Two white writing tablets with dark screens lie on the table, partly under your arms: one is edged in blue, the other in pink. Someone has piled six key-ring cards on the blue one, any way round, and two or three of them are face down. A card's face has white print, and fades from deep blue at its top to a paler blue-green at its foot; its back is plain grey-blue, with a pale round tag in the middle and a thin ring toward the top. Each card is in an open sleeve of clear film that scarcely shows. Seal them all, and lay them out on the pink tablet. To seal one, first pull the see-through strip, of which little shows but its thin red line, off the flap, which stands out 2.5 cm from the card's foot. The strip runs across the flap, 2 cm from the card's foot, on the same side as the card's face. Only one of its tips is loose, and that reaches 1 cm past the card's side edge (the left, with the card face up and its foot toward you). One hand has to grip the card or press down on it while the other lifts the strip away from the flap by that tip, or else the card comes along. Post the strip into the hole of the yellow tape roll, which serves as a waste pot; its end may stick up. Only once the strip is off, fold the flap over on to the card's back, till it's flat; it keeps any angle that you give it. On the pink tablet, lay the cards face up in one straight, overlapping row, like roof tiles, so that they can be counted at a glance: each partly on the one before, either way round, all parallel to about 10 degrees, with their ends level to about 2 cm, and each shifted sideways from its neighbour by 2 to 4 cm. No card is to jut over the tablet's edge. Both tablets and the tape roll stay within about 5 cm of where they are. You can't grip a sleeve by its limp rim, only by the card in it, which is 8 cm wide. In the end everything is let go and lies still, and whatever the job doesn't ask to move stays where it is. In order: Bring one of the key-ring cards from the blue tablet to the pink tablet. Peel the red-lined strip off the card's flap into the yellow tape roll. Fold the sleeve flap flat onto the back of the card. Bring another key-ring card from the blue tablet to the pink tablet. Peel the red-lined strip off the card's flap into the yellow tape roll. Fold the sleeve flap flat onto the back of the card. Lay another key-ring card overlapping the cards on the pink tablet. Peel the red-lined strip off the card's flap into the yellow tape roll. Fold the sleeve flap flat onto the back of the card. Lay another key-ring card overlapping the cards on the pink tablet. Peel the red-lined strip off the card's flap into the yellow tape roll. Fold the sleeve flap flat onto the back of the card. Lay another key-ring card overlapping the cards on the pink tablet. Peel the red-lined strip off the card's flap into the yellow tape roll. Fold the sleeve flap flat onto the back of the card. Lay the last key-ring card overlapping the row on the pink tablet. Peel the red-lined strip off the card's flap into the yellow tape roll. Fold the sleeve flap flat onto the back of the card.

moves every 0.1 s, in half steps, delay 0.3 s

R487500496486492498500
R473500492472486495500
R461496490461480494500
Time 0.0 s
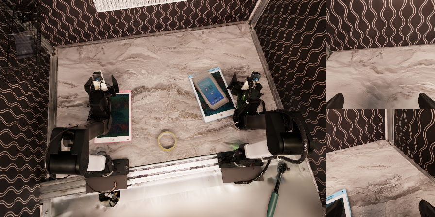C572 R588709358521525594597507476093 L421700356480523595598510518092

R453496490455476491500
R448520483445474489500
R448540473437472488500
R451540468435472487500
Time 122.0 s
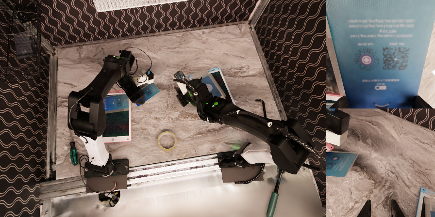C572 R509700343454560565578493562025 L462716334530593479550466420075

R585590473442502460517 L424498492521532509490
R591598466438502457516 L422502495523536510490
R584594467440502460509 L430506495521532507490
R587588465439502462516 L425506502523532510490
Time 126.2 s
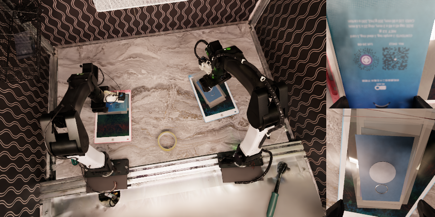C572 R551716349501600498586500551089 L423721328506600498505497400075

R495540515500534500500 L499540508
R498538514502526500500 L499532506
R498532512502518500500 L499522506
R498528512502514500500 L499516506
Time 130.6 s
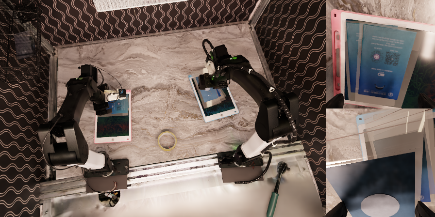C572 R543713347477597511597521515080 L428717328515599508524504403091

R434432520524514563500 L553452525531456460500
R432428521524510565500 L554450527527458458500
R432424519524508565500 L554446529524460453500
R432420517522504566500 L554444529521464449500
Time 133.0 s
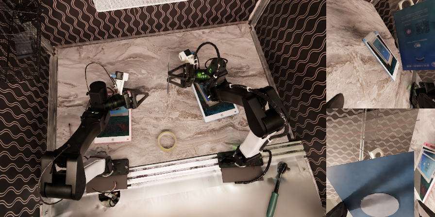C572 R497678343400497496496599513080 L472691332587528541546424455091

R494486499510498504500 L538428506505520470500
R496494499 L527432506510516477500
L521432506513514480500
R500504502 L519434505513512482500
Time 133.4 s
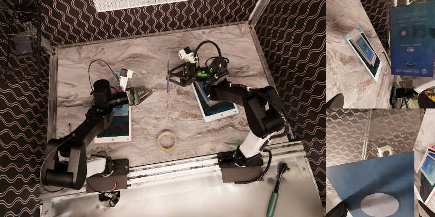C572 R497674342400494494493598519080 L478688332593518532530413461091

R500506502 L521438506513512482500
R500506502 L520442503513512484500
L520444503513512484500
L518442503513512484500
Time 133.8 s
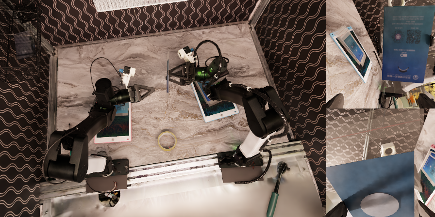C572 R496673342400493493492598521080 L481685332596511526520409464091

L515446505516510486500
L510452504518506489500
L506454503519504493500
L504458503521502495500
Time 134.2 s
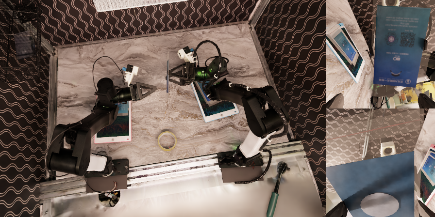C572 R496674342400494493492598521080 L484683333597506522513406468091

L504462503521502495500
L502462502521502495500
L502466502519502497500
L500476500512502498500
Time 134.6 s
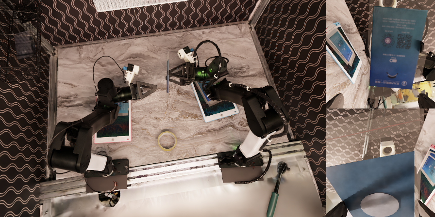C572 R496674342400494493492597521080 L485681333598504521510406468091

L500486498508500499500
L498492498
L498496498
hold
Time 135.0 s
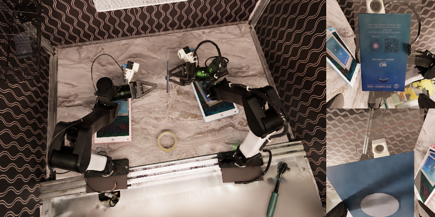C572 R496674342400494493492597521080 L485678333598501520508408462091

hold
hold
hold
hold
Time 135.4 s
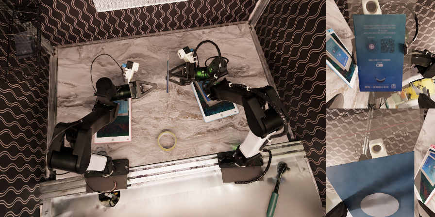C572 R496674342400494493492598521080 L485677333598500520508409460091

hold
L520504503496500501500
L536506504
L546506505494502501500
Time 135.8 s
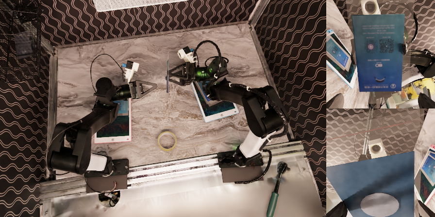C572 R496674342400494493492598521080 L485676333598500520508409459091

L542504513
L529508521494498501500
L525514520491496503500
L521516520491496503500
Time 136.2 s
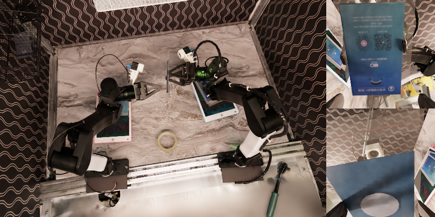C572 R496674342400494493492598521080 L490676331599500516507409458091

L522516516493496503500
L522514516493496503500
L522516516494496501500
L519514517494496501500
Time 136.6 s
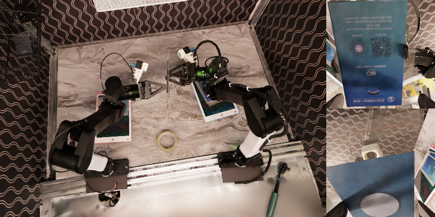C572 R496674342400494493492598521080 L494676332599500516507409459091

L514514516494496501500
L512514516494496501500
L508512515494496501500
L508512515494496501500
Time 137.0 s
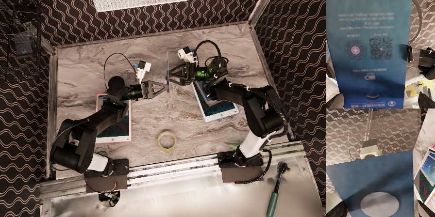C572 R496674342400494493493598520080 L496676332599500516507409459091

L508512515494496501500
L508512515494496501500
L506512513496496501500
L501508508
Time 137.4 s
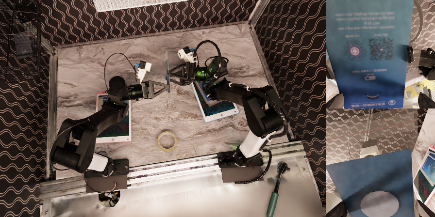C572 R496674342400494493493598520080 L497676332599501516507409459091

hold
hold
hold
hold
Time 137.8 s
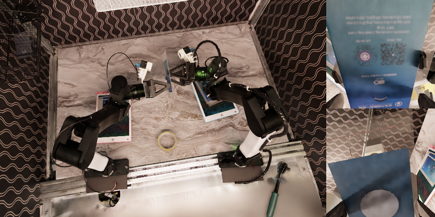C572 R496674342400494494493598520080 L498678334598501518509408461091

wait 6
L506496499
L512496500
L514496502
L512498502
L506502501
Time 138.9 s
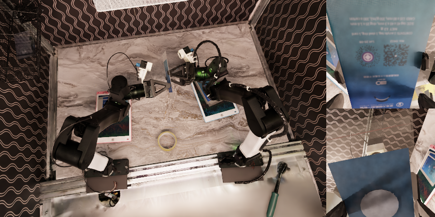C572 R496674342400494493492598521080 L498678334598502518509408461091

L504506503498500502470
L504506503498500502470
L502502502500500500483
L502498500502500500487
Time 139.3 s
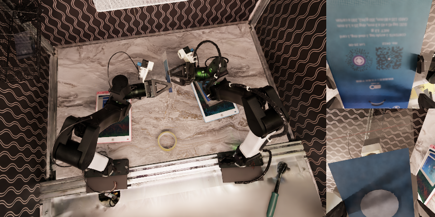C572 R496674342400494493492597521080 L499677334598501518508408461085

L502498500502500500487
L502498500502502500487
hold
hold
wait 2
